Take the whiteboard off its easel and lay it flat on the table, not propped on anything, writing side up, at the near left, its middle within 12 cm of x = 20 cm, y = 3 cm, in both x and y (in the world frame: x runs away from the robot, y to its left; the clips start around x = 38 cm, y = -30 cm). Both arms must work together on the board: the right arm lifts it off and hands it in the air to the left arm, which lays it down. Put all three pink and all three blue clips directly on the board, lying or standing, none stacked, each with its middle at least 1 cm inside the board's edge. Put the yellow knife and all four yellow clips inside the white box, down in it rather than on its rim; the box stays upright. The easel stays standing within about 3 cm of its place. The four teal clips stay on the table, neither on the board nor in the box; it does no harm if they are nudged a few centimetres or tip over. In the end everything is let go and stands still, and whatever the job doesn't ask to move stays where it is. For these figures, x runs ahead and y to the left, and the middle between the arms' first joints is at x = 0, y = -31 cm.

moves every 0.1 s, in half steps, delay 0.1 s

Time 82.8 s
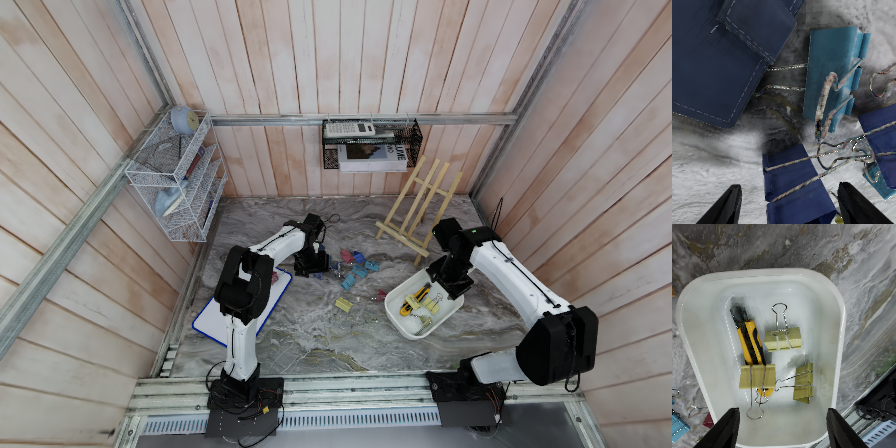C551 R576688341504600502553500415063 L481715366520598497598480502064

L501496502
L501496502
L501496502
L501496502
L501496502
L501496502500500500460
L501496502500500500460
L502496504502500499460
L501498502500500500468
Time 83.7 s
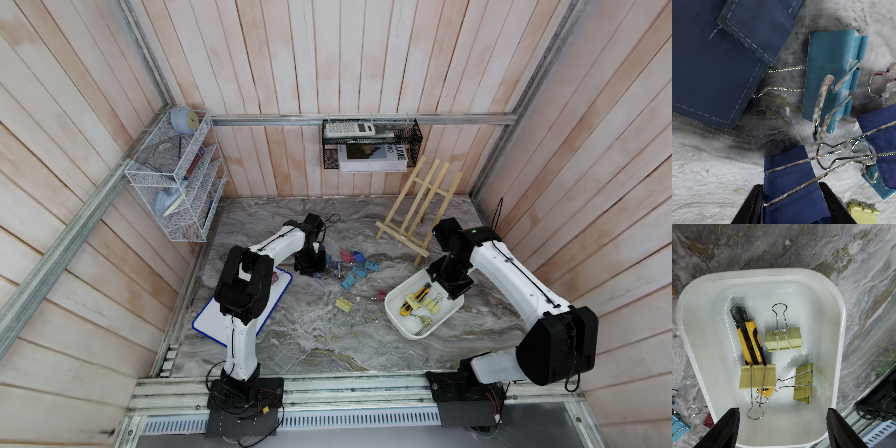C551 R576688341504600502553500415063 L481715367520598498598480502033

L501498502500500500469
L501498502500500500469
R493502503500500500512 L495476494498500501490
R485502507502500499512 L491456484495500502490
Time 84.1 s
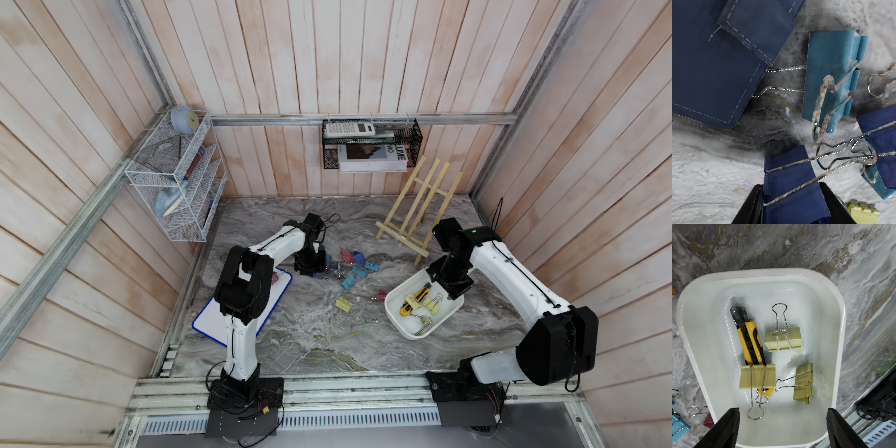C551 R576688341504600502553500415065 L481714367520598498598480502033

R454508510504496498507 L482412484495494502490
R426516516504492498500 L475374487499486503490
R388528520503484497500 L441374481502458505490
R365536521502480495500 L410396470503434507490
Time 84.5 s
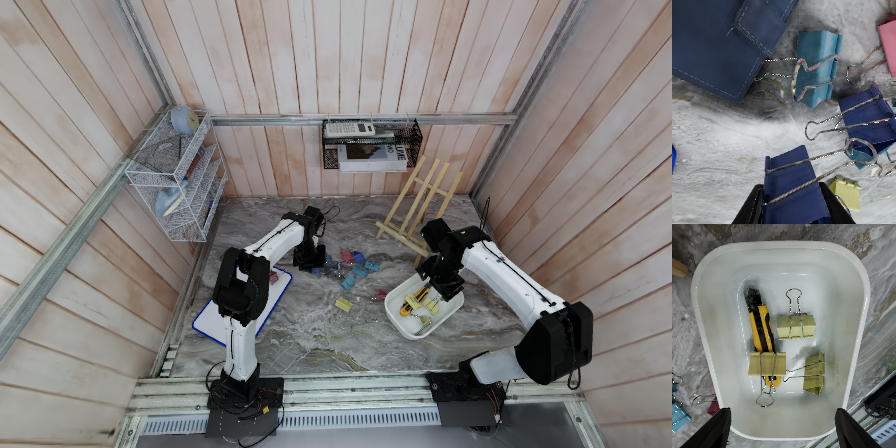C551 R568688341504600504558501418074 L481704366520598497598480505032

R346538519502478495500 L360448442493404514490
R342538514504478494500 L330492421484382518490
R342540510504478494500 L322520402479374521490
R345540502506478493500 L326524401481370522490
